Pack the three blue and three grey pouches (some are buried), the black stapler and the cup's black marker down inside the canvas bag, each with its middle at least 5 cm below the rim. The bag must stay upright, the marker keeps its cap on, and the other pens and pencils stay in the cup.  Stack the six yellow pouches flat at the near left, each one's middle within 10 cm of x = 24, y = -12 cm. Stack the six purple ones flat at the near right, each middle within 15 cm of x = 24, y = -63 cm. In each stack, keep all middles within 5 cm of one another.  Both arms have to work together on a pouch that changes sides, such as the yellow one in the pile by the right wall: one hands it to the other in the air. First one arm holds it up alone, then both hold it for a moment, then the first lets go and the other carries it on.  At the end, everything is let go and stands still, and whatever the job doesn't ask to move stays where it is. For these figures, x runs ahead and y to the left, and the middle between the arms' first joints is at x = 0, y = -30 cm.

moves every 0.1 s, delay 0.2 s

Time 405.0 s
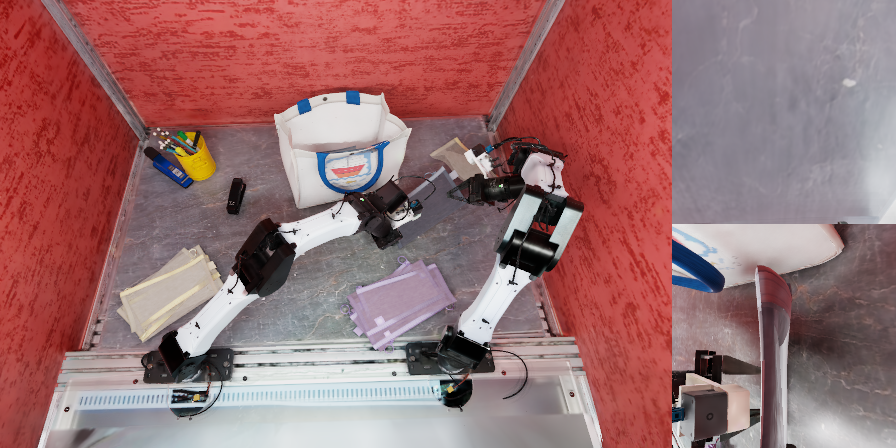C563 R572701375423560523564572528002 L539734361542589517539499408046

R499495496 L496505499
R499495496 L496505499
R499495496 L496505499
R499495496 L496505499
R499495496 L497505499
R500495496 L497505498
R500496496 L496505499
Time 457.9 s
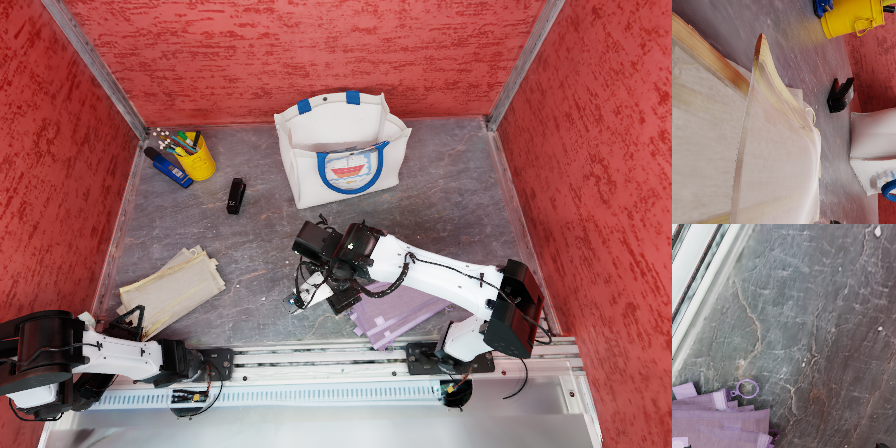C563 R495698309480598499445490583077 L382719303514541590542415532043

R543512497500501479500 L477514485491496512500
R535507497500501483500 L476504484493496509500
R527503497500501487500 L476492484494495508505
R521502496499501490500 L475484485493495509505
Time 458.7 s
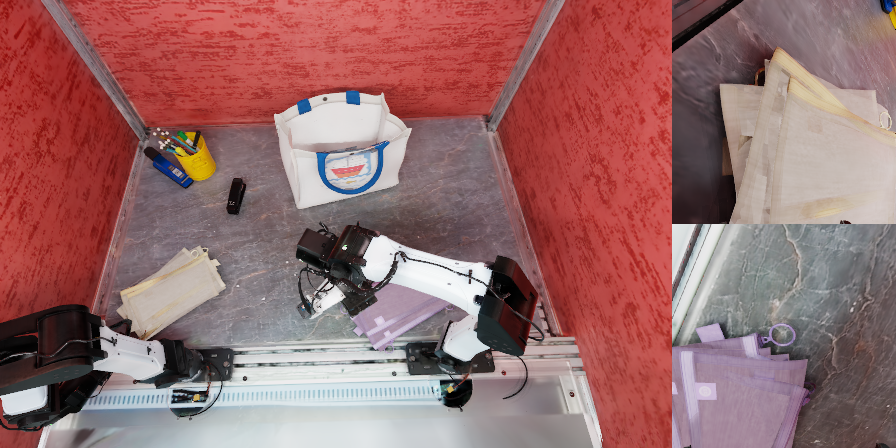C563 R507703309501600500445500583077 L373719295502560580559435548051

L507494510483525515514
L507497509482527516500
L503496506482528519500
L500495505482528520500
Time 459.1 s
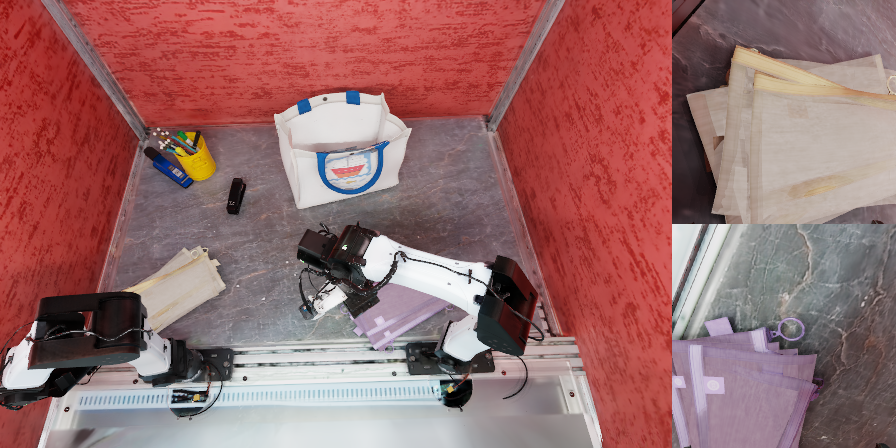C563 R507703309502600500445501583077 L376716298510572569577451541077

L498495505483529520500
L497495505483529520500
L495494504483528520500
L494493504483528521500
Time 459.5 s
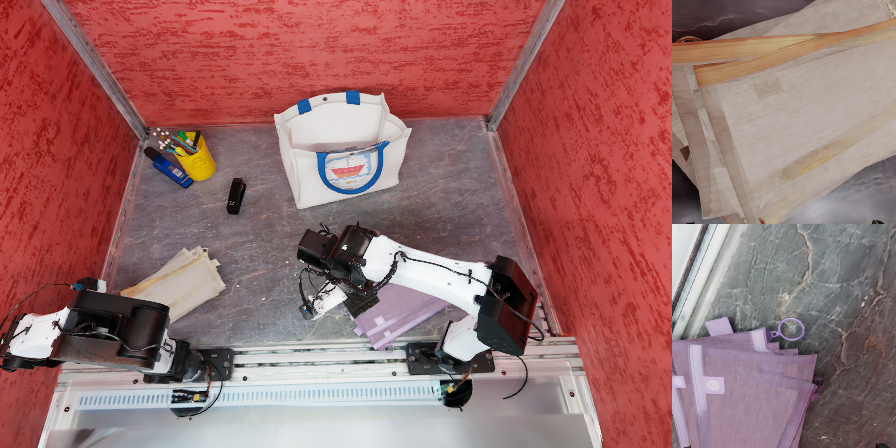C563 R507703309502600500445501583077 L380715300518586548594470517077

L492493504484528521500
L491492505484528521500
L490492506485528522500
L489491506485528522500
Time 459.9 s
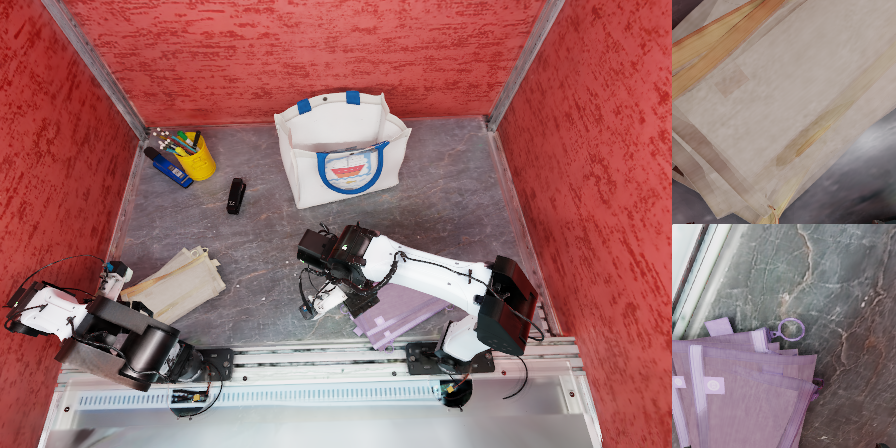C563 R507703308502600500445501583077 L383715302517596523598486485077

L488490507486528523500
L488490508486527523500
L488490509487527523500
L488490509488527523500
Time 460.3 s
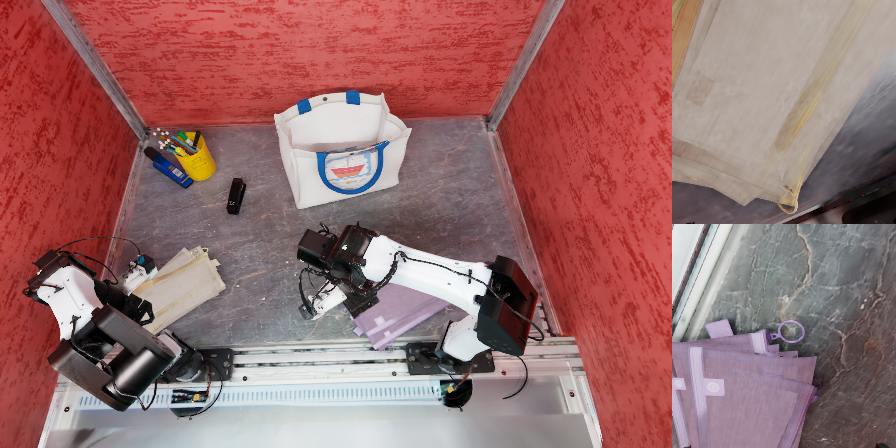C563 R507703308501600499445501583077 L384714303503600497585496448077

L488490510489527523500
L489490511489528522500
L494493513490527520500
L500496514491526517500
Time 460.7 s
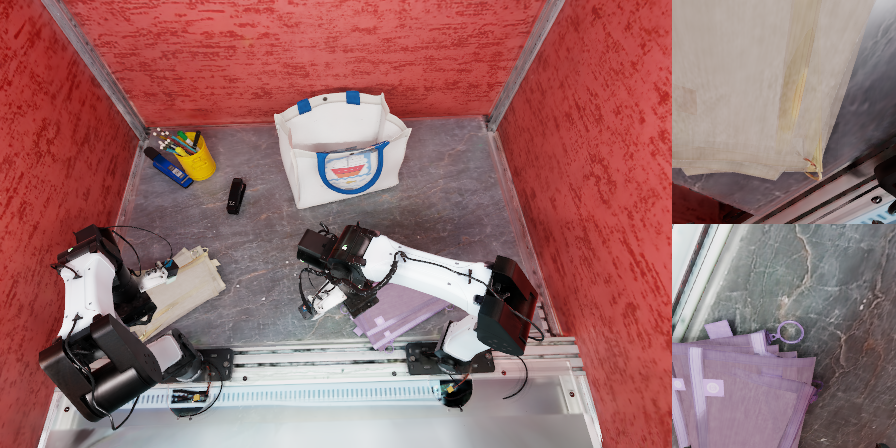C563 R507703308501600499445501583077 L384713305480597484561499421077

L499499510495516511500
L497500506499506507500
L495501502502499504500
L497501503503498502500
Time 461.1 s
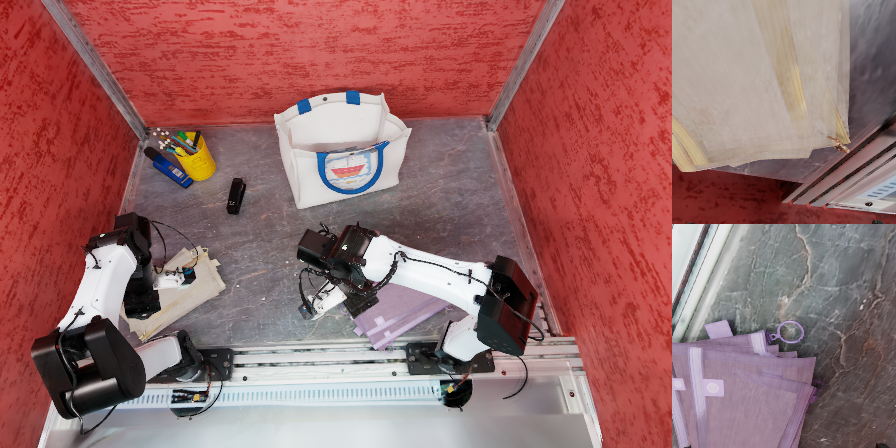C563 R507703308501600499445501583077 L385712307465592481540497408077

L498502503504497501500
L499502504504497501500
L499502505504497501500
L499501505505497501500
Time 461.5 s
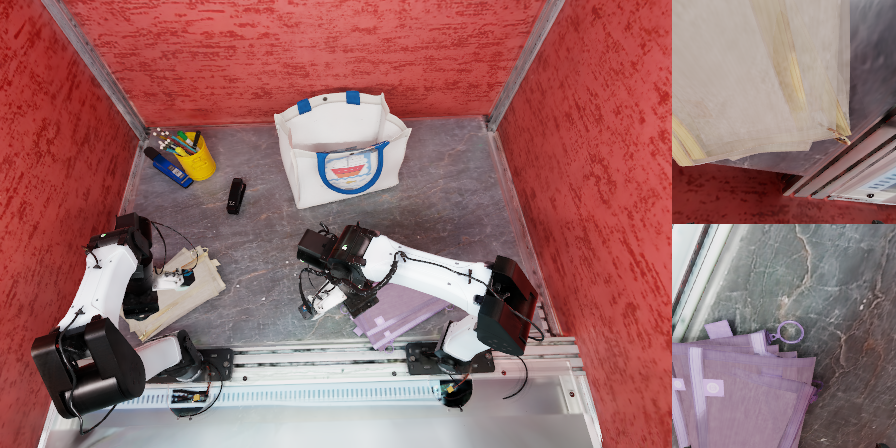C563 R507703308501600499445501583077 L384712307463591480539496408077

L499500505504498501500
L500500503503498500500
L500499502
hold
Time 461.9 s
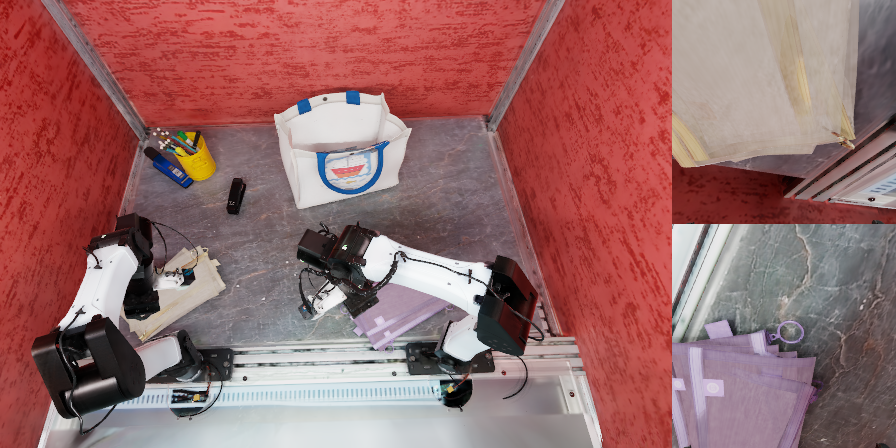C563 R507703308501600499445501583077 L384712308462591482540498409077

hold
hold
hold
hold
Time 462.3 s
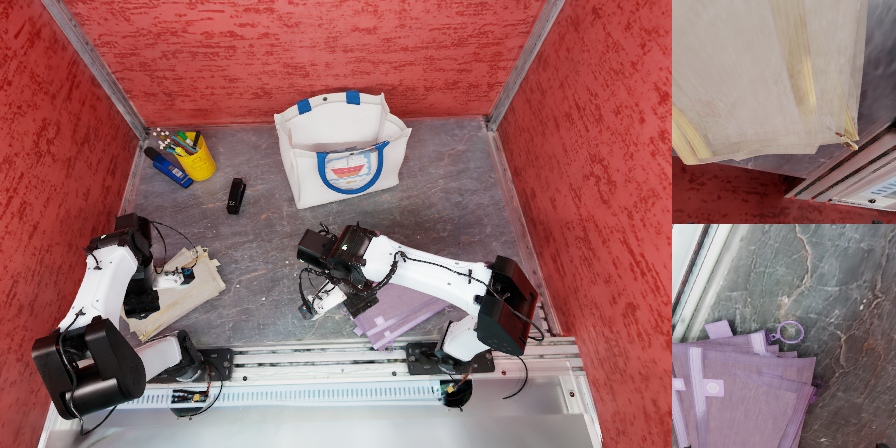C563 R507703308501600499445501583077 L384712308462591483541500409077

R489520500501506503482 L490506500505498494485
R478539499503511507482 L480511501509496488485
R477555496502514506490 L472515496511493486491
R475559493502514505500 L472516496511494485500
